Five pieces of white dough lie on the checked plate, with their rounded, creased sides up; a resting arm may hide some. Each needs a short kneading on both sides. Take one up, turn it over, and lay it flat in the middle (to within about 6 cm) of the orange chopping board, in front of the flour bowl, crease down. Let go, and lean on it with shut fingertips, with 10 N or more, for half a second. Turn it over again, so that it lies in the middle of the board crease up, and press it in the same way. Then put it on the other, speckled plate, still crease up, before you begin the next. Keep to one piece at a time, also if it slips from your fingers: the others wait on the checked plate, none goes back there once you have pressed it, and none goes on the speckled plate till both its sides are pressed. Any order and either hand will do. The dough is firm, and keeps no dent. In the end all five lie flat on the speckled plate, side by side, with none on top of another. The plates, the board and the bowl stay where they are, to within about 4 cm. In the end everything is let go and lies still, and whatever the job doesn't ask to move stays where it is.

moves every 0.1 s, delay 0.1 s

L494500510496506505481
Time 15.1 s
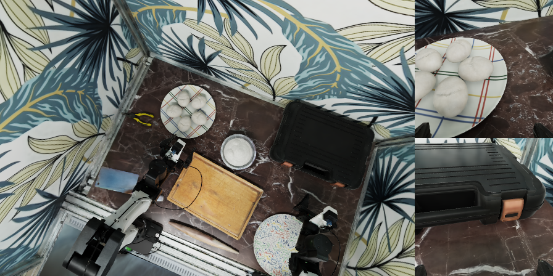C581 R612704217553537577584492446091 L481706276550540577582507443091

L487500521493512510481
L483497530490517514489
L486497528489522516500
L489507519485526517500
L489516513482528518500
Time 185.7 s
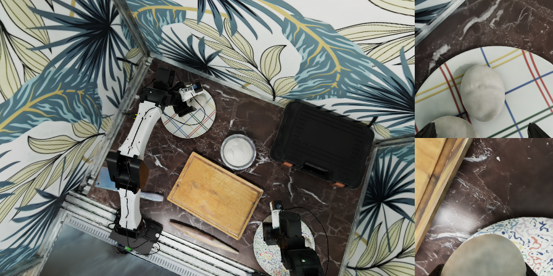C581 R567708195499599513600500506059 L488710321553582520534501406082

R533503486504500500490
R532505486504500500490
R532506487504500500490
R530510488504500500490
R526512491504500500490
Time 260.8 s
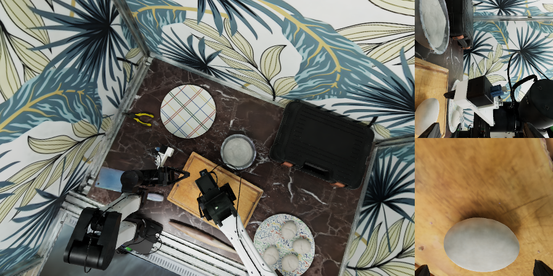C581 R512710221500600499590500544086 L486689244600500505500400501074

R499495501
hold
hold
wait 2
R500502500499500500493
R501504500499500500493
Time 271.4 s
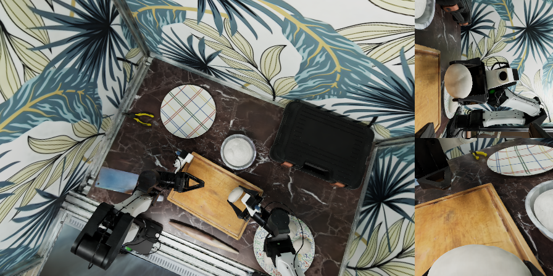C581 R529702226425529560565513575067 L503689233599500484501400502084

R499450503529491514490 L535500489502508499500
R500453502528492513490 L535499489502508499500
R500460500523494509490 L531498493502505499500
R499465499518495505490 L528497496
R498468498515496503490 L526498499
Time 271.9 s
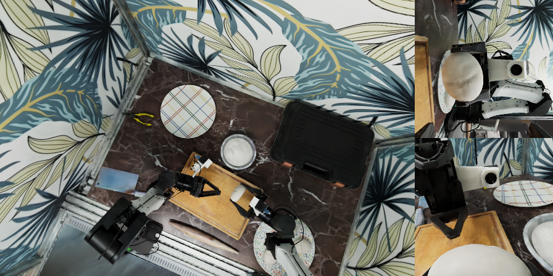C581 R530696227420509559560509580067 L515689228596500472501400502084

R499472499513498502490 L526499499
R500475500511499501490 L527499500
R500478500510499501490 L525498500502497499500
R500480500509499501490 L523499501502497499500
R500483501508500501490 L519499502502497499500
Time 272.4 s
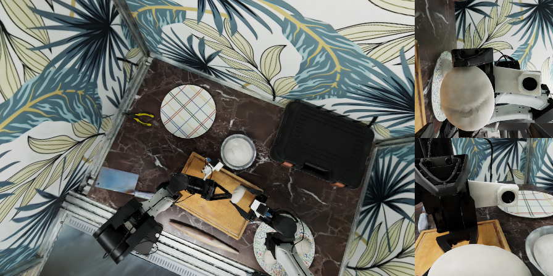C581 R529693226418504557557505582067 L524689225596500471501400502084

R500486501506500500490 L517499503
R501490501504500500490 L515498503
R500494501 L513498502
R500498502 L512498501
R500501502 L512498501
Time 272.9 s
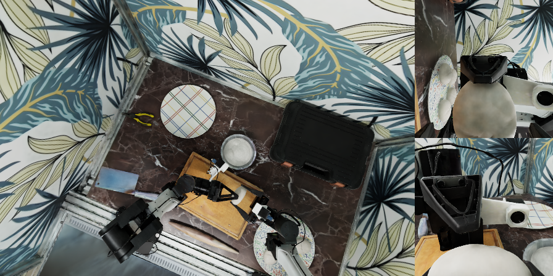C581 R529689226418500557557500582067 L530689224596500473501400502084

R500501502 L512498501
R500502501 L509498502
R500502501 L506498503
R500502501 L504499503
R500503501 L504499502
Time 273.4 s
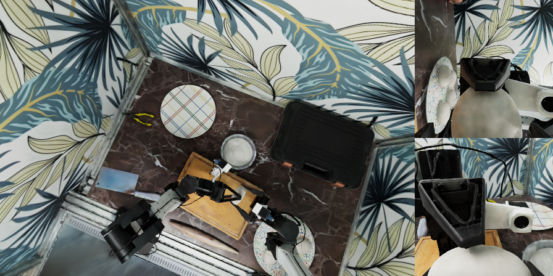C581 R529688227418499557557499582067 L532689224596500473501400502084

R500503500 L504498502
R500503500 L504498502
R500503500 L503498501
R500503500 L502499501
R500503500
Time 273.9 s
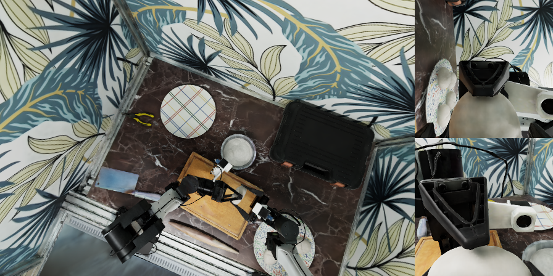C581 R529688227418500557557499582067 L533689224597500474500400500084

R500502500
R500502500
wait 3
L500500500499500500493
L500500500499501500493
L500500500499501500486
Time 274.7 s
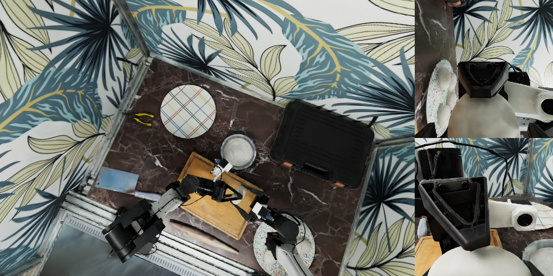C581 R529688227418500557557500582067 L533689225597500474500400500080

L500499500500500500486
L500499500500500500486
L499499500499500500486
L499499499499500500486
L499499499499500500486
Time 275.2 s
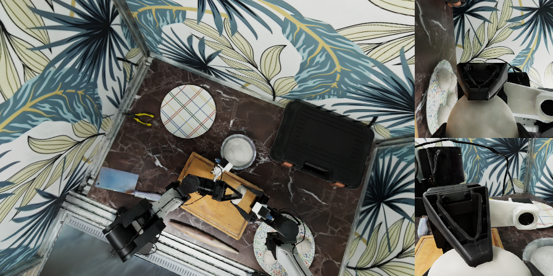C581 R529689227418500557557500582067 L533689225597500474500400500055

L499500500499500500486
L499500500499500500486
L499499499499500500493
R500499500500500500525 L499499500500500500493
R500499500500500500525 L499499500500500500493
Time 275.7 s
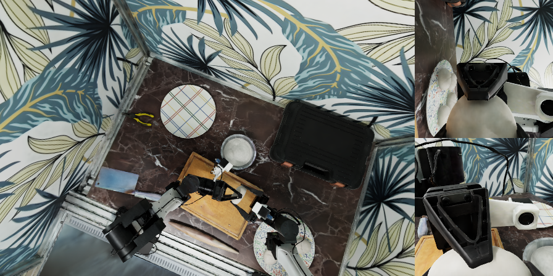C581 R529689227418500557557500582070 L533689225596500474500400500053

R511500491500500500518
R523501483
R529505476493503495500 L494499501506501506490
R528503472487504490500 L488500503512501512490
R519505470483504487500 L483500503517502517490
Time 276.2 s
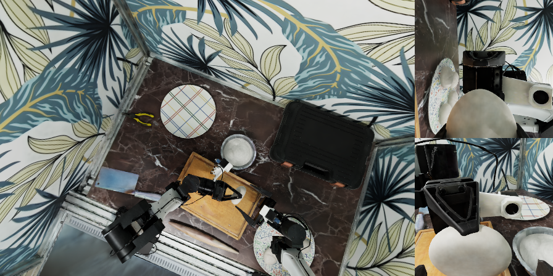C581 R537689224421503561561500579090 L533690224596504474504400501053

R516518469476505485500 L479504504520503519490
R512538468469506485500 L480515502519504522490
R513547468464509485500 L478523499518505525490
R513544470465510485500 L477527497518504526490
R512536472467510484500 L476525497519504525490
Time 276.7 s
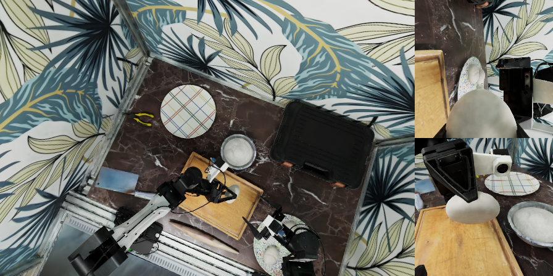C581 R543689214429528564567502574090 L526690226592530476526406479053

R511531474469510484500 L477523496520504524490
R509528474470510483500 L479521495520505523490
R508526473470510483500 L482520495521505523490
R509522474471510483500 L484518495521505522490
R510519475472510483500 L485517496522505522490
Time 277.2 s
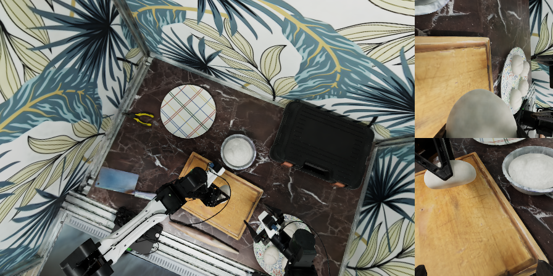C581 R546696208445559559577509563090 L519699224578561482551424460053

R510517476472511483500 L486516499522505521490
R510516477472512483500 L488515501522504521490
R510517478471512483500 L489514502522504521490
R511516478471513483500 L490516503521503521490
R511514478471513483500 L491519505521503522490
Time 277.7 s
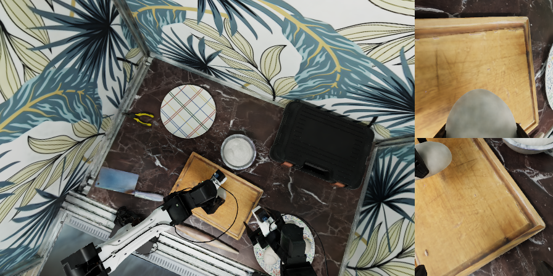C581 R547699205466584543585508552090 L515707221556583497565453440053

R510511478472513483500 L490521506520502522490
R510509479474512484500 L491520507519502521490
R510507479478510486500 L492513508516501517490
R510506479481508488500 L495510509513501514490
R509504480484507490500 L496507509511501511490
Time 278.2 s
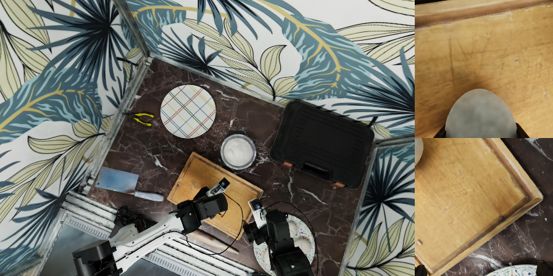C581 R549701204485596524591504540090 L512715220537592512571481432053

R506503482486506492500 L497507507510501510490
R505502483486505492500 L497507506509502510490
R504501484487505493500 L498507505509502510490
R504501485487505493500 L499506505508501509490
R504501484489504494500 L498503505507501507490
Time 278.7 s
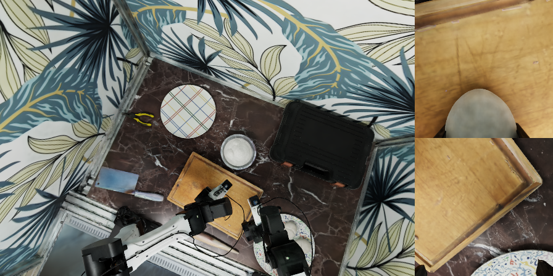C581 R549702203492598516593502535090 L513719221529594520571493430053

R504501484491502496500 L496502504504501506490
R504501484493502497500 L495502504503501505490
R503500486494501497500 L496502503502501505490
R503500487494501497500 L496502502502501505490
R502499488494501498500 L496502502502501505490
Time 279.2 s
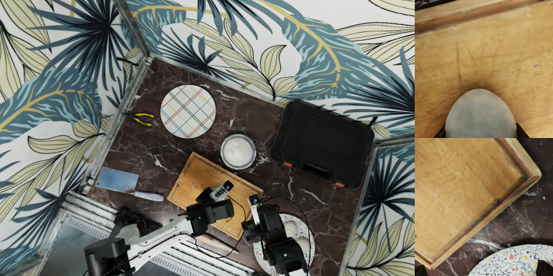C581 R550702202495599512594501534090 L513719222528594522571496430053

R502499492496500499500 L496502502502501504490
R501500495 L496502501501501503490
R501501497 L496501500
L497501499
L498501499
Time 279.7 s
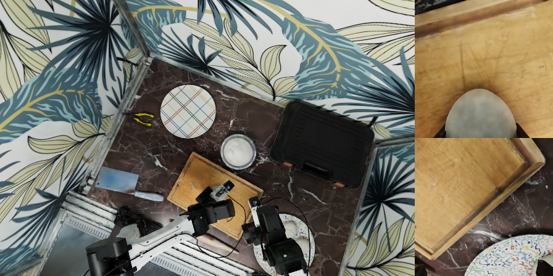C581 R550702199496600508594501533090 L512719222525594524571499429053

L498501499
L499501499
L499501499
L499501499
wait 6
R500501501500500500493 L499501499499500501528
R500500501500501500493 L499501499499500501528
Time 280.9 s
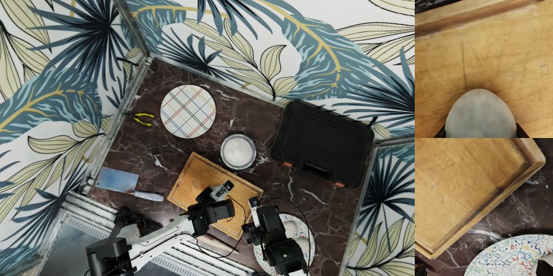C581 R550702199496600508594501534089 L512719222524594524571500429056

R500500500500501500486 L498493497500500500519
R500500500500501500486 L499482496
R500499500501500500486 L498468494
R500499500501500500486 L497455493501499496500
R500500500500500500486 L491450498501498495500
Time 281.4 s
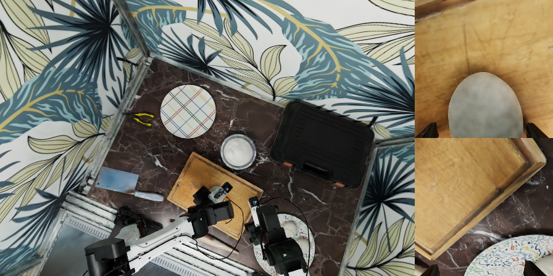C581 R550702199496600508594501534067 L509717220520595522570502428079

R500500500500501500486 L482454502501497496500
R500500499500500500486 L471466509500496498500
R500500499500500500486 L466474513500496499500
R500500499500500500486 L465482517500497499500
R500500499500500500486 L465488516500499499500
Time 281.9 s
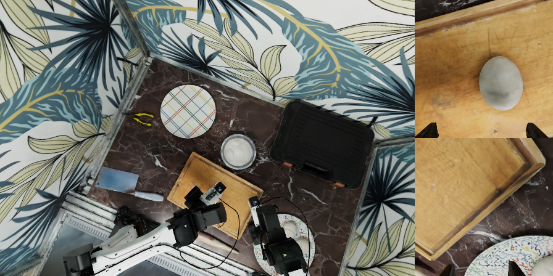C581 R550702200496600508594501534041 L502703223523594524572500431079

R500500499500500500486 L465495514500500500500
R500500499500500500486 L468497514
R489502506499496500486 L471498514500501499500
R477503513499492499487 L474498514
R467503519499488499489 L476499514500501498500
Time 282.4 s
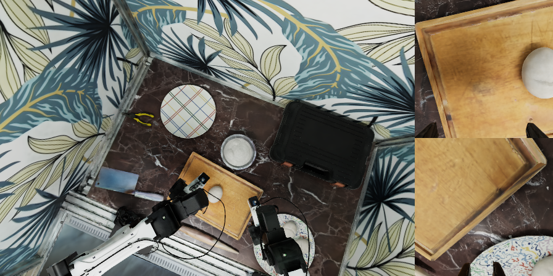C581 R548702200496600507593501536013 L487701231520595525575501434079

R463500523499486499492 L477499513
R465497523499486499495 L479499512501501497500
R466495522498486498500 L480499511501501497500
R466495519497485497500 L482499510501501497500
R467496516496485497500 L483499511501501497500
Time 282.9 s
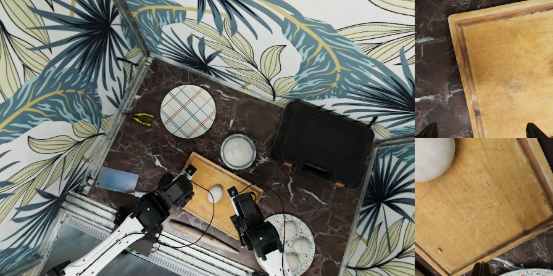C581 R534702210496600507587500550000 L478701236519595525577501436079

R468497515496484497500 L484499510501502498500
R469498514496484497500 L485499509501502498500
R469501514495484496500 L487499508501502497500
R468504513495484496500 L487499507501501497500
R471513511495484496500 L488499507502501497500
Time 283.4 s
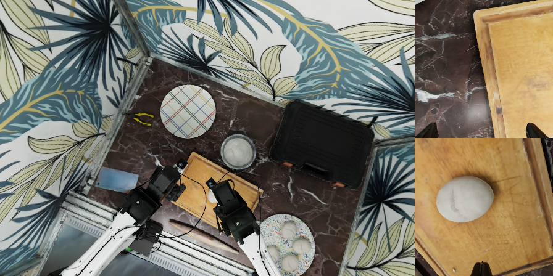C581 R520701219496600505576500565000 L471701241518595525578501438079

R475521508494484495500 L490498507502501497500
R487527502495488496500 L491498506502500497500
R494530499496492497500 L492497506502500497500
R500528497497496498500 L493497505502500497500
R499528500499497499500 L493497505502500497500
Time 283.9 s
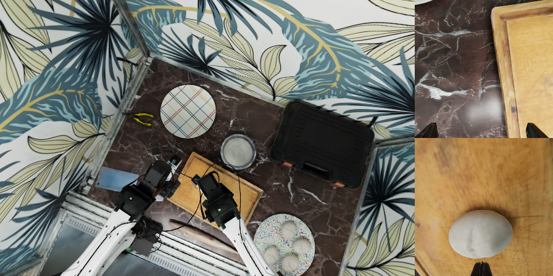C581 R512708222498600500567501574000 L466702244518595525579502439079

R501533497496498497500 L494497504502500497500
R504539493493498495500 L495497504502500497500
R507543488490498494500 L497497503502499497500
R510553483486498492500 L498497503502499497500
R511557481485498491500 L498497502502499496500
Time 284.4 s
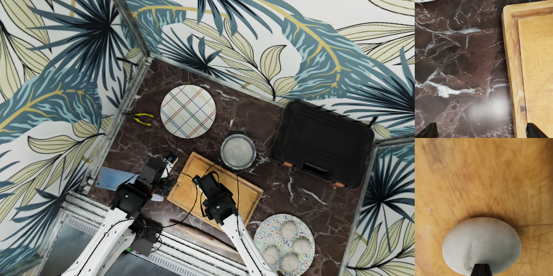C581 R512713221499600499566501575000 L463702245517595526580502440079

R513561478483498490500 L498497502502499496500
R513560478484498490500 L500497502502499497500
R513559478484498490500 L501497501502499497500
R513559478484499490500 L501497501502499497500
R513559478484499490500 L502497501502499497500
R513559478484499490500 L502497501502499497500
R513559478484498490500 L502498501502499497500
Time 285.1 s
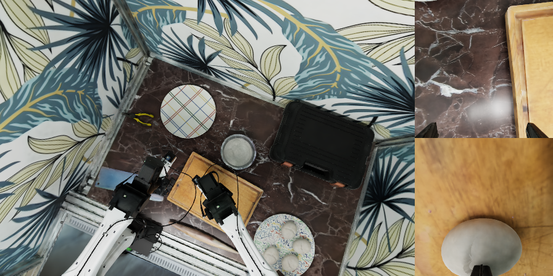C581 R512714221499600499566501575000 L462701246517595526581501442079

R509546484488499492500 L501498501502499498500
R506533490492499495500 L501499502
R505531491492499495500 L501499502
R502520495495499497500 L501500502
R500511499498499498500
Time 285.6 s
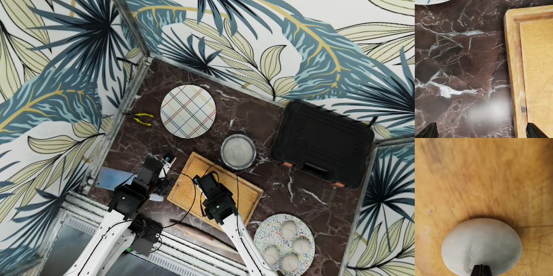C581 R512713221499600499566501575000 L462701246519594528581501442079

R499505501500499500500
R498503502
R498498502502499502500
R498494502504499504500
R498491502505499505500
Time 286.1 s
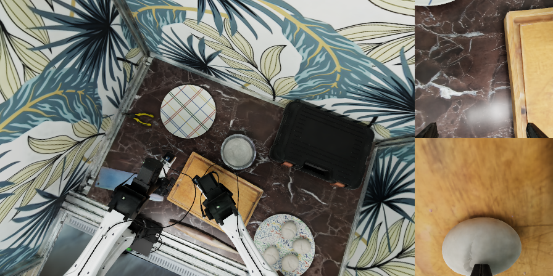C581 R512713221499600500566501575000 L462701246519594528582501442079

R499488503505499505500
R498486503505498505500
R500486501506498507500
R502486499507498509500
R503486498508499511500
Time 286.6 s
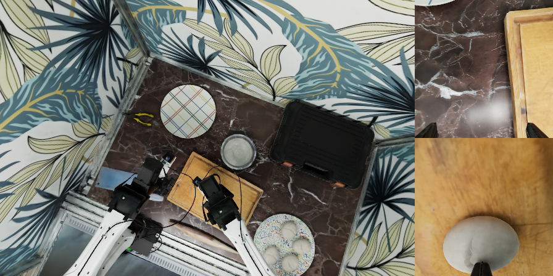C581 R513712221496600505565499576000 L462701246519594528582501442079

R499486502507499510500
R496488506506499508500
R494491506504499506500
R495493504502498504500
R497494501501498503500
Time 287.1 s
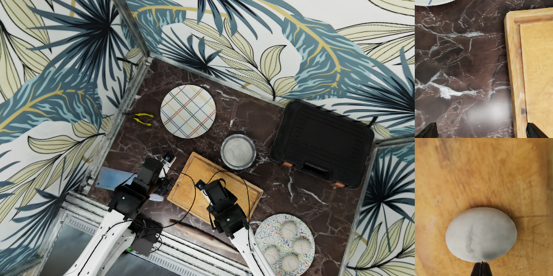C581 R514710220490599510566499575000 L462701246519594528582501442079

R497493501501499503500
R498493501501499503500
R499494501
R499495501
hold
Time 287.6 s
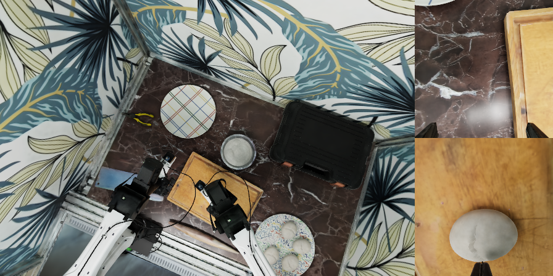C581 R513709220487599510565500576000 L462701246519594528582501442079

hold
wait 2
R500504501500500500540
R500507502500500500540
R499509502500500500540
R500512502499500499540
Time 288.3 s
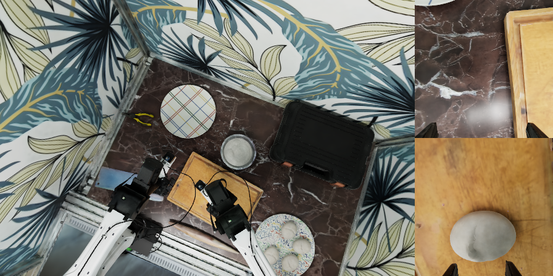C581 R513708221486598511565500576042 L462701246519594528582501442079

R500515501499500499540
R500517501499500499526
R500523501498500499510
R499526501
R499527501
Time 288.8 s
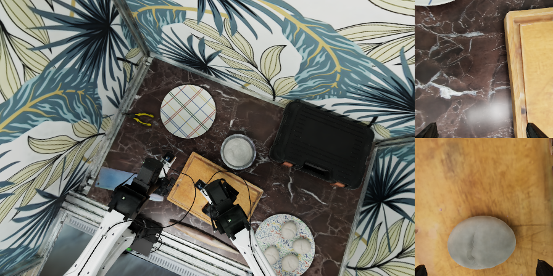C581 R512710222485598513564499576090 L462701246519594528582501442079

R499528500497500498500
R499528500497500498500
R499528500497500498500
R500527499497500498500
R500528499496500498500
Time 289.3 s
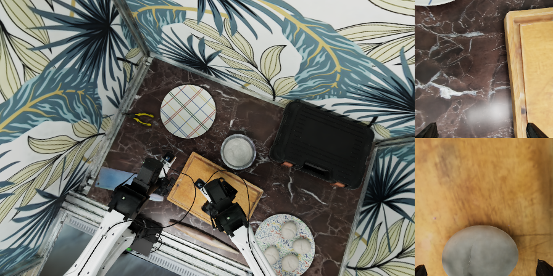C581 R511714223485598514564499576090 L462701246519594528582501442079

R500525498496500497500
R500522498496500497500
R501519497497500498500
R501517498497501498500
R501517497497501498500
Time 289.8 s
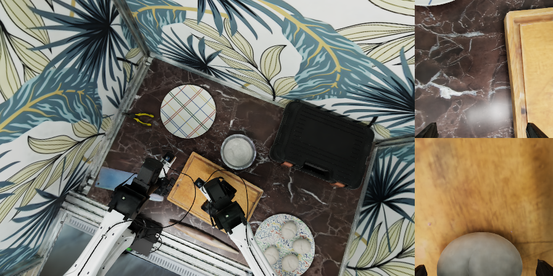C581 R511716223485598514564499576090 L462701246519594528582501442079

R501516497497500498500
R502515497497500498500
R502511497497500498500
R501505498
hold
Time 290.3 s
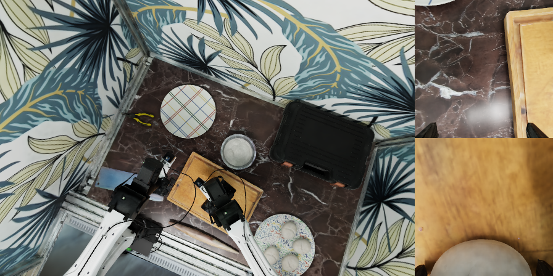C581 R511720222486598511564500577090 L462701246519594528582501442079

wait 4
R500498501
R500498501
R500498501
R500498501
R500498501
R500499501501500500493
R499498502501500500493
R500499502501501500486
R500499502501501500486
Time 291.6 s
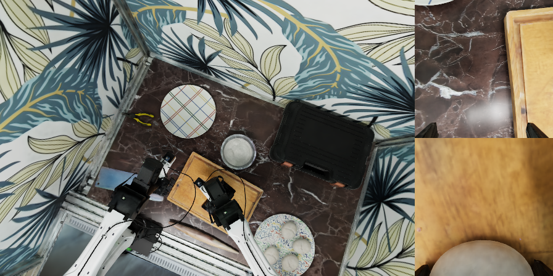C581 R511720222487599511564500577080 L462701246519594528582501442079

R500499501501501500486
R500499501501500500486
R500499501501500500486
R501499501500500500486
R500499500500500500486
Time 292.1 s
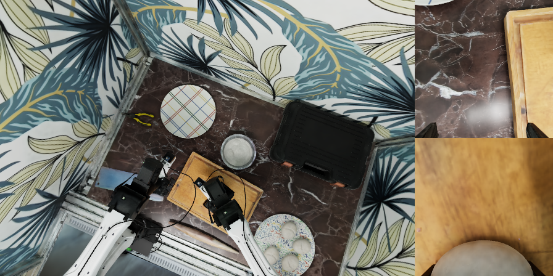C581 R511720222487599511564500576068 L462701246519594528582501442079

R500499500500500500493
R500499500500500500493
R500499501500500500493
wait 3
R499487500
R500475500
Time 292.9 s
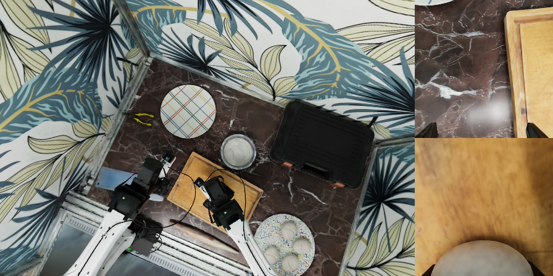C581 R511720223487599511565500576068 L462701246519594528582501442079

R509470493
R519469485
R529473475
R535476471
R536483470
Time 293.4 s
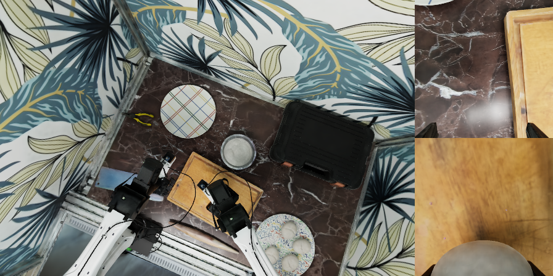C581 R516711220487599511565500576068 L462701246519594528582501442079

R534488470
R533492471
R532493472
R531494472
R531495472500497502490
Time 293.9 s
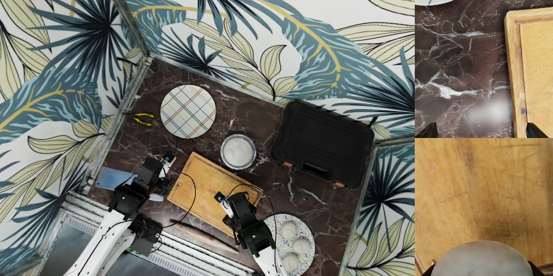C581 R533707208489599510567500575068 L462701246519594528582501442079

R530497472500497502490
R529498472500497502490
R529501471500496502490
R528502471500496503490
R528503471500496503490
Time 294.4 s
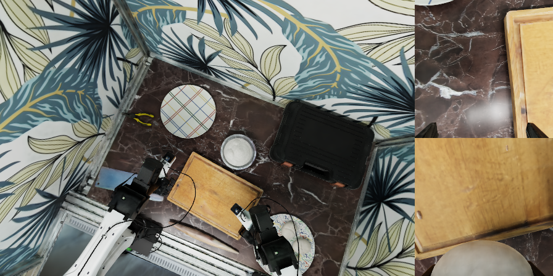C581 R547707198490599510567499574068 L462701246519594528582501442079

R528504471500496503490
R527506471500496503490
R527508471500495503490
R526511471500495503490
R525513472500495503490
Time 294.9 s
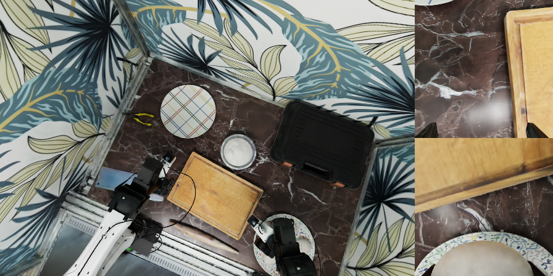C581 R561708188490599511568499573068 L462701246519594528582501442079

R522517474500495503490
R518519478500494503490
R511517483500494503490
R502517491501494503490
R496517496502495504490
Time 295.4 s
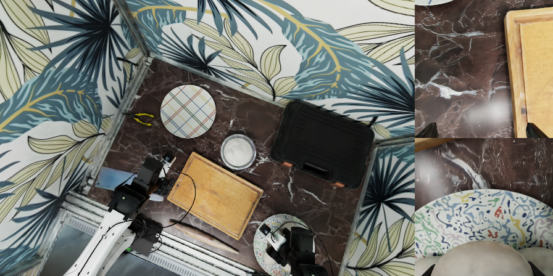C581 R570714180491599509567500574068 L462701246519594528582501442079

R494518498502496504490
R494518498501497504490
R494517498501497504490
R494513497500498503490
R494512497500498503490
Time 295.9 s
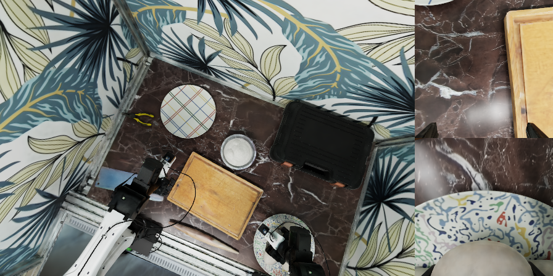C581 R570719180490599511566499575068 L462701246519594528582501442079

R494512497500498503490
R494515495499499503490
R494516494498499504490
R495513494499499504490
R494509495499499503490
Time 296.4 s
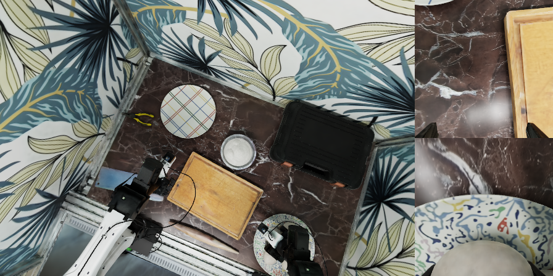C581 R570722181490599511566498575068 L462701246519594528582501442079

R494506495499498503490
R494505495499498503490
R495505494499499503490
R495505494499499503490
R495505494499499503490
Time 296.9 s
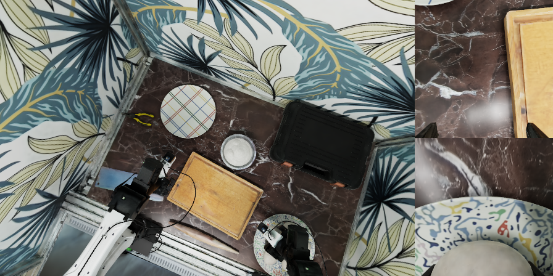C581 R570723181490599511566498575068 L462701246519594528582501442079

R496503496499499503490
R497501499
hold
hold
hold
